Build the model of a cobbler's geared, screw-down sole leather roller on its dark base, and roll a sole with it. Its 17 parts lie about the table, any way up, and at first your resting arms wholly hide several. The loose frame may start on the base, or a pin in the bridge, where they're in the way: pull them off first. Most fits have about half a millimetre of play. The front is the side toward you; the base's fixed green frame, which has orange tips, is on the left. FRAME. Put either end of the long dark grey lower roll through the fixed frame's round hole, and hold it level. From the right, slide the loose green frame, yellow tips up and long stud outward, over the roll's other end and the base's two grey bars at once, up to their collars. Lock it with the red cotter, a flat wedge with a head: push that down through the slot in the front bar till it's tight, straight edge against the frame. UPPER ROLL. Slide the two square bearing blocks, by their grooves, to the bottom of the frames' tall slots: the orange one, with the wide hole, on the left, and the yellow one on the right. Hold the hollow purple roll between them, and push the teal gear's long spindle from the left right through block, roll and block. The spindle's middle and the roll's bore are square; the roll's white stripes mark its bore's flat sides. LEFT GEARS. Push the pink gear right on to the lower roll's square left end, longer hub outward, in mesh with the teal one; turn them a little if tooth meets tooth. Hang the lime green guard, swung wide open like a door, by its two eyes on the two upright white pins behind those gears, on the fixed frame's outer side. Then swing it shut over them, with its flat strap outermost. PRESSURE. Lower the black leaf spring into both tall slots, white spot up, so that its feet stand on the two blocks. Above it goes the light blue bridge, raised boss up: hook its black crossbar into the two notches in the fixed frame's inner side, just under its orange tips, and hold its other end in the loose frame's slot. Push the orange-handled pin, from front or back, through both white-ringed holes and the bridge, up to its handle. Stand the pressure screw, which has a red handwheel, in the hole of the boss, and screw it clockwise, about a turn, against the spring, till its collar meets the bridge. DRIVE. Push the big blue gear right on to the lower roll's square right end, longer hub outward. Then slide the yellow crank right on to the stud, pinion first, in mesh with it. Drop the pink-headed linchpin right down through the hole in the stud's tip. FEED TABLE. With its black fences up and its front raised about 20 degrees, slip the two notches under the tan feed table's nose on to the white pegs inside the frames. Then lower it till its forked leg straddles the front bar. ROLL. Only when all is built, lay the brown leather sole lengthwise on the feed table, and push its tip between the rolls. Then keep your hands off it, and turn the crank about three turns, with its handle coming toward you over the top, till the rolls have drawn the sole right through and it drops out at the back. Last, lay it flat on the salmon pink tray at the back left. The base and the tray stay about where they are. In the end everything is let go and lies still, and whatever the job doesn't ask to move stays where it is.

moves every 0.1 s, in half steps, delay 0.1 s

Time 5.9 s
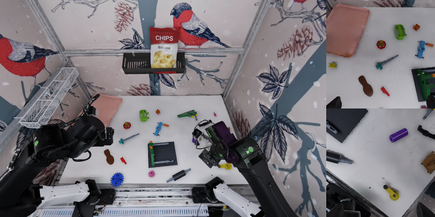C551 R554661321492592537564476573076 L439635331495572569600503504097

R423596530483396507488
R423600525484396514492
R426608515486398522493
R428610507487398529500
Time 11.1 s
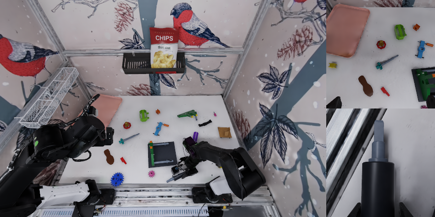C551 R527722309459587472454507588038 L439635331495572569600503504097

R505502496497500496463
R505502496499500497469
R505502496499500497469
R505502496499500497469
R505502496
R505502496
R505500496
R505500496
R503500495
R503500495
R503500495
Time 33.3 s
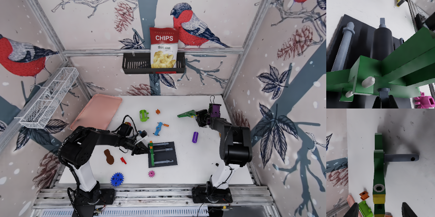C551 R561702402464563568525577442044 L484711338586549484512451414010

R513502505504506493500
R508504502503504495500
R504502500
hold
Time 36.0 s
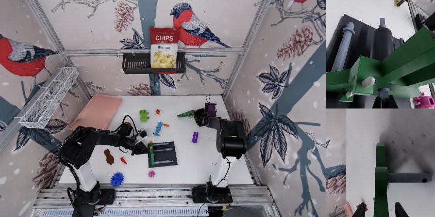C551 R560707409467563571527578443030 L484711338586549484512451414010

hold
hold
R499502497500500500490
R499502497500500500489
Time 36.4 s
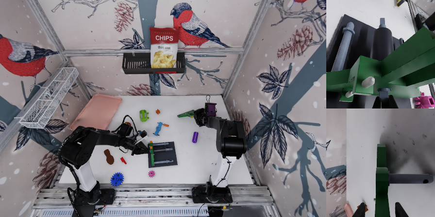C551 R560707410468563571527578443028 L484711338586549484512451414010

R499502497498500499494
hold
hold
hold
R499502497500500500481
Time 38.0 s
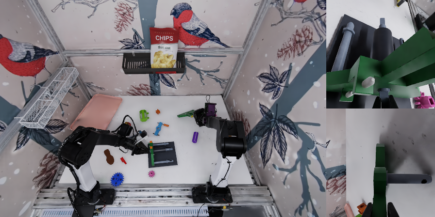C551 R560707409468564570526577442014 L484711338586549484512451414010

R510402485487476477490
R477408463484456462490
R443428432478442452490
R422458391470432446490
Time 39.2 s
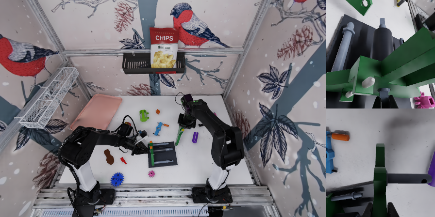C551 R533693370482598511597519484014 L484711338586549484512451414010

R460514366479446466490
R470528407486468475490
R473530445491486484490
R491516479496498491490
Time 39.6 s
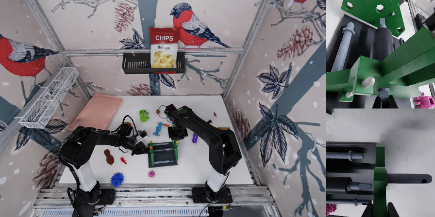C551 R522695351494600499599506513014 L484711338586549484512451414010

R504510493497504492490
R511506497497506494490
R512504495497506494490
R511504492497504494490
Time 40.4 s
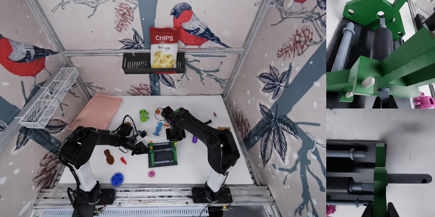C551 R520697351497600499599503513014 L484711338586549484512451414010

R508502493
R505500496
hold
hold
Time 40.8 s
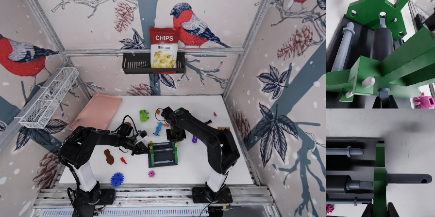C551 R521697350498600498599502512014 L484711338586549484512451414010

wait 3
R496504500
R490508497
R490508497
R488508498
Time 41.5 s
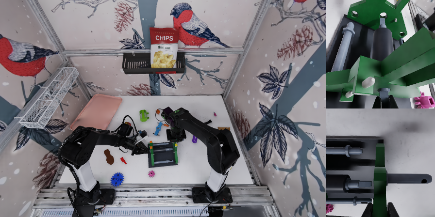C551 R522697349499600497599501512014 L484711338586549484512451414010

R486504501
R485502503
R482500504
R480500503
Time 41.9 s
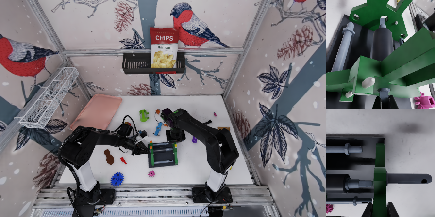C551 R521698348500600496599501511014 L484711338586549484512451414010

R478500504
R473500504
R469498504501498507490
R463498505500498509490
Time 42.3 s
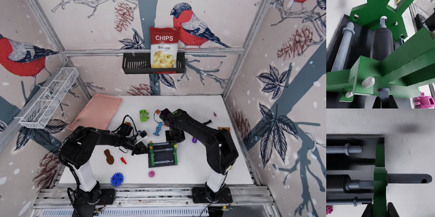C551 R521698348501600497599499511014 L484711338586549484512451414010

R460498506501498512490
R459498505501498514490
R457498504501496516490
R452498504501496516490
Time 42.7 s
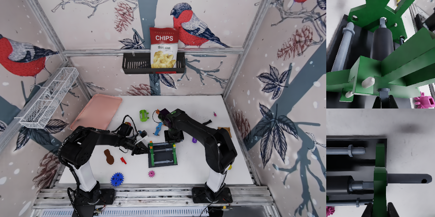C551 R519698348501600498599499511014 L484711338586549484512451414010

R449498502501496516490
R449498502499496515490
R446496499499496515490
R445496498499498515490
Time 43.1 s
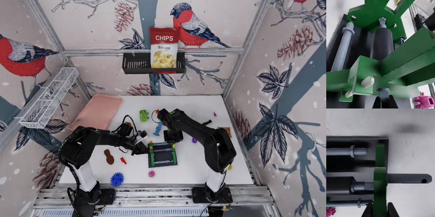C551 R518698349502600498599498511014 L484711338586549484512451414010

R447498497499498515490
R450496501499500515490
R448496500499500515490
R450496501499500515490
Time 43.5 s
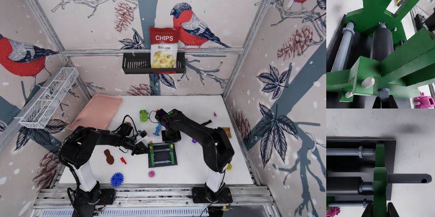C551 R515698349501600499599500512014 L484711338586548484512451414010

R451496499500498513490
R453496500500500513490
R451496499500498513490
R451496499499498515490
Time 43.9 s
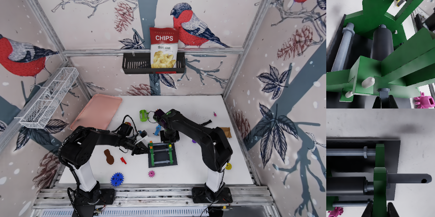C551 R513698348501600499599499512014 L484711338586549484512451414010

R454496496497498514490
R456496497497500514490
R456496497498500517490
R456496497498500517490
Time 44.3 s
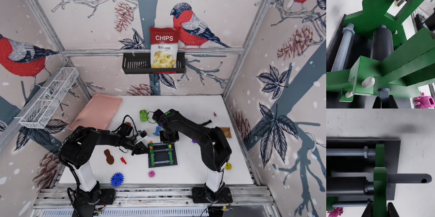C551 R513698348502600499599498512014 L484711338586549484512451414010

R456496497498500517490
R456496497498500517490
R456496497498500517490
R462496498498500517490
R469496499498500517490
R474498502498500517490
R474498502498500517490
R478498502498500517490
R486498501498502517490
R489498503498502517490
R486498501498500517490
R486498501498500517490
R478498499498500517490
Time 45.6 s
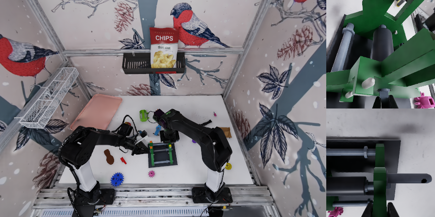C551 R513698348501600498599499512014 L484711338586549484512451414010

R471498498498498517490
R468498497499498515490
R462498498498498517490
R458498498498500517490
R456496497498500517490
R452496497498498517490
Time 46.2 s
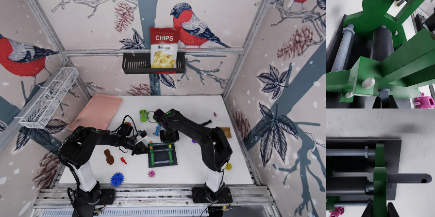C551 R512698348499600498599501511014 L484711338586548484512451414010

R459496501501498512490
R463496501501498512490
R466496500499498511490
R466496500500498513490
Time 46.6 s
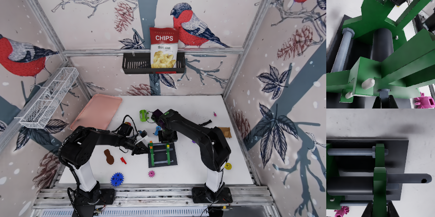C551 R510698348499600498599502511014 L484711338586548484512451414010

R466496500500498513490
R467496498500498513490
R466496500500498513490
R469496499500498513490
R469496499500498513490
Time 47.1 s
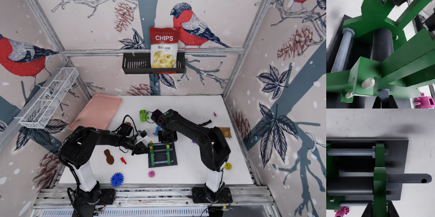C551 R510698348499600498599501511014 L484711338586548484512451414010

R469496499500498513490
R469496499500498513514 L500502500500500500514
R470496500500498513514 L500502500502500501514
R470496500500498513512 L500502500502500501512
R486498504501498507500 L496510498496498507500
R487498502499498506500 L482508500495496509500
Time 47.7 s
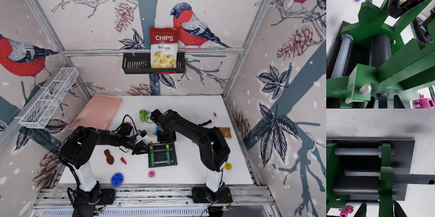C551 R508698348496600498599504511027 L485710339587546484509453412022

R487498502499498506500 L471504503495496509500
R487498502499498506500 L463498505495496509500
R487498502501498507500 L459488510496496507500
R487498502501498507500 L457484504492494511500
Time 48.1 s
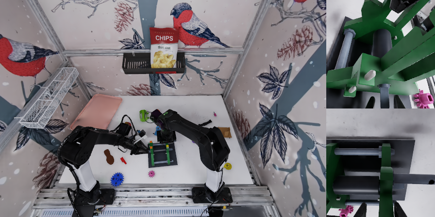C551 R508698348497600498599504511027 L482710339587547485511452413022

R487498502501498507500 L456486497485494515500
R487498502501498507500 L463496485468484531500
R487498502501498507500 L467510478453476543500
R487498502501498507500 L467520473441466557500
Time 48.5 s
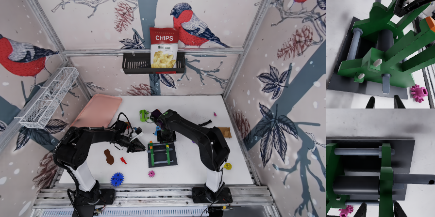C551 R508698348497600498599504511027 L477707341585550486516448416022

R487498502501498507500 L464526474434456565500
R487498502501498507500 L460528472434450569507
R487498502501498507500 L454528471435444572507
R487498502501498507500 L448526475438436574507
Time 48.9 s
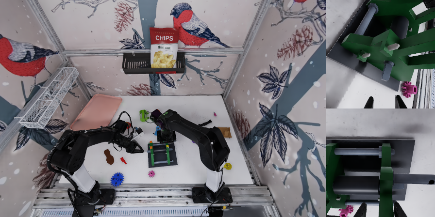C551 R508698348497600498599504511027 L474708338574565484543436437027

R487498502501498507500 L442524476442432576500
R503500504500500500500 L436518475447428574506
R520502504501502494500 L429514476452424574505
R519502503 L423510475456420574508
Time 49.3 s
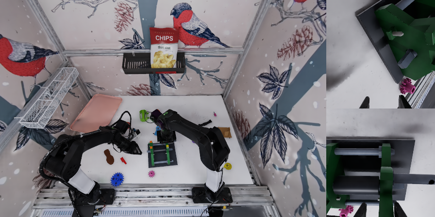C551 R508698348497600498599504511027 L469710335557581484575441469034

R519502503 L420506476461418574505
R518480505 L416502476468414574507
R518458505 L411496476475412573505
R520430506 L404490476481408571500
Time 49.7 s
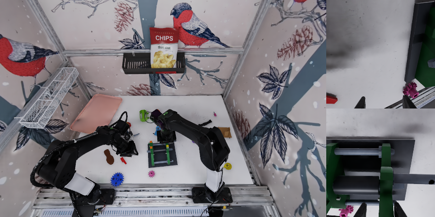C551 R508698348497600497599503511027 L461710333538592487593463507043

R520410504 L401486477487408572500
R538404497501500494500 L402492480492412566500
R557408487499500493500 L406498482497418562500
R559440466497500489500 L422522486499438549500
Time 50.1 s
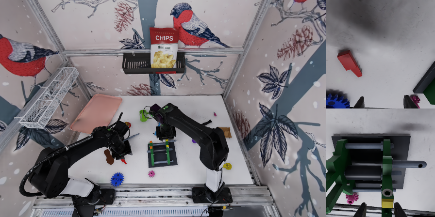C551 R506687348494600497599507511028 L452708331519598492589487544044

R572474441493500478500 L437548487497458539500
R572490450495500475500 L449548485498474530500
R566498465497500476500 L460534490499484524500
R562498485501502476500 L468518497500488521500
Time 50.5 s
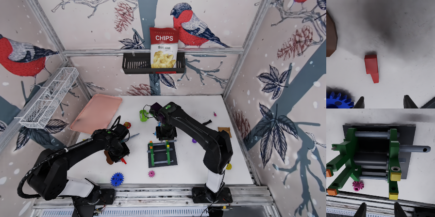C551 R506682343491599494599510512028 L447712330509599494580496560044

R563498492503502477500 L470512498499492520500
R564496495503502477500 L470512493499494520500
R564496495503502477500 L469512490496494520500
R558494497504502480500 L472512490497494519500
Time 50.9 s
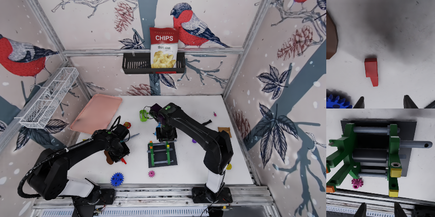C551 R507682341492599493599509512028 L446712331508600496578497562044

R546496502505502482500 L476510490495496513500
R533498506505502487500 L482506491497498510500
R520502509503500490500 L489502494497500505500
R509504505501500494500 L496500495
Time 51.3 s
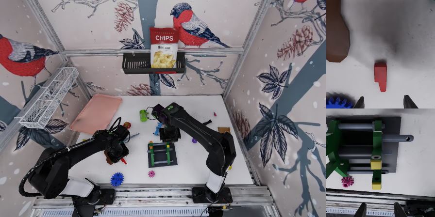C551 R513681340498600494599502511028 L443714330501600495577502564044

R503504504
R498504504
R496502503
R495502502
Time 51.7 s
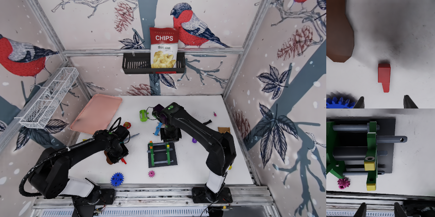C551 R514681341501600495599500511028 L443714330500600494577504564044

R495502502
R495502502
R495502502
R495502502
R496500503
R497498501
R497496501
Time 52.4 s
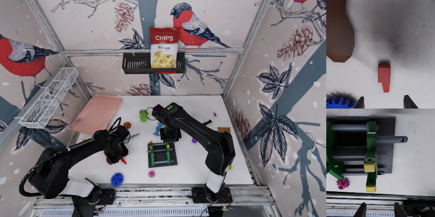C551 R514682341501600494599499511028 L443714329500600494577504564044

R497496501
hold
hold
hold
hold
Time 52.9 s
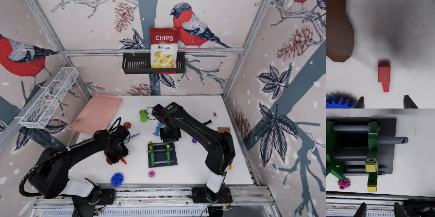C551 R514681341501600494599500511028 L443714329500600494577504564044

L502514501
L503526499503500499500
L504534500
L504534502
L506528510
L505524512
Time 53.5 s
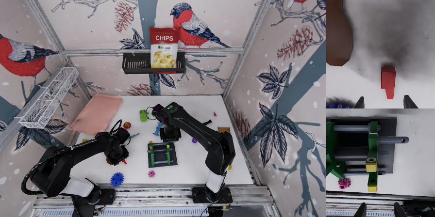C551 R514681341500600494599500511028 L443718328500600493577505563044

L506522510
L504520509
L503520506
L502520505
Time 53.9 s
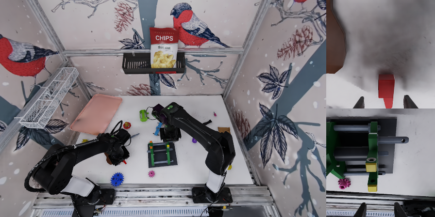C551 R514681341500600494599500511028 L443721329500600494577504563044

L502516505
L502510505
L503506506
L503504504
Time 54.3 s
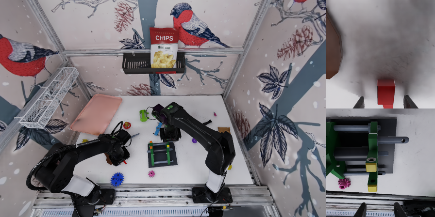C551 R514681341500600494599500511028 L443723329501600494578503563044

L501504503
L501504503
L499504502502500501488
L500504500502500501488
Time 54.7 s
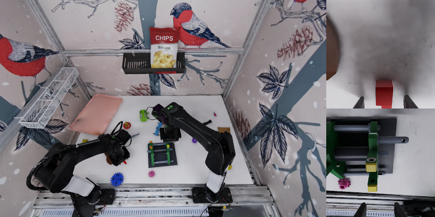C551 R514681341500600494599500511028 L443723329501600495578503563042

L500502500502500501493
hold
hold
hold
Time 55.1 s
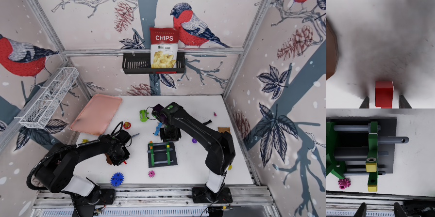C551 R514681341500600494599500511028 L444723329501600495578502563033

L497500501499500502489
L497500501499500502489
L497500501499500502494
hold
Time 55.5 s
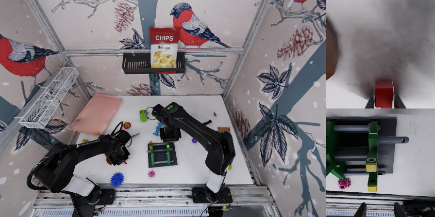C551 R514681341500600494599500511028 L444723329501600495577502563023

hold
hold
L499498502500500500478
L500498500500500500478
L502496501500500500484
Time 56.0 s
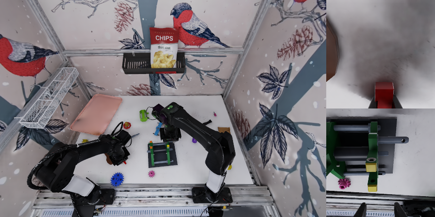C551 R514681341500600494599500511028 L443724329501600495577503563017

L502498501500500500484
L501498503500500500485
L501498503
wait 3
L500474500
L500450500
L511432508498518490490
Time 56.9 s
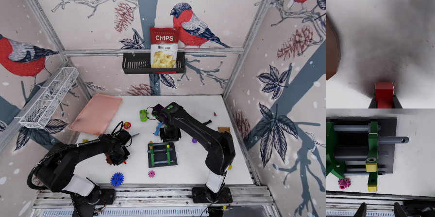C551 R514681341500600494599500511028 L443722329500600494577504563017

L520426513495538479490
L531436514493560467490
L538446513491574457490
R488484510502492510500 L546450515497584451490
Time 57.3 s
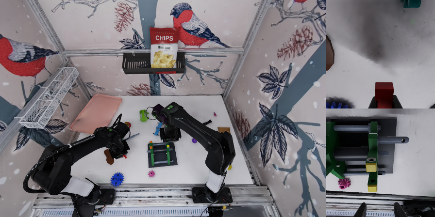C551 R514681341500600494599500511028 L447711334508600495586496551017

R477466522502484522500 L553450519501590446490
R464448533501468537500 L562444524512590443490
R455440537502456548500 L568438529518588440490
R454448532501444555500 L574432535526586439490
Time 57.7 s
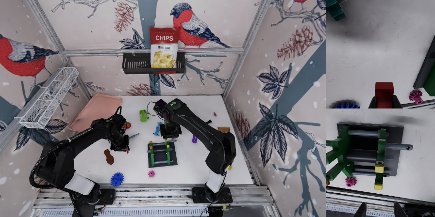C551 R511676345490599496598511518028 L453704340526596489596476514017

R452460527500434556500 L577428538531584437490
R453466525507430560505 L581422539538582436490
R451466528512428563505 L582418537541578436490
R455464530520430565500 L588414535546576434490
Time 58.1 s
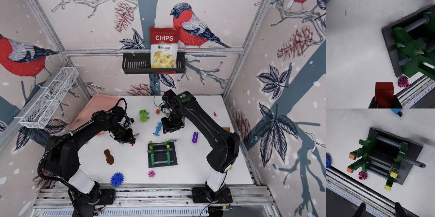C551 R508668350467594492584533542030 L463693347545588489584453473017

R454456537527430569500 L590410534549574433490
R456450540535434571500 L591406530552572432490
R460444542541436572500 L592402528553570433490
R464440542549440571500 L591400521554568431490
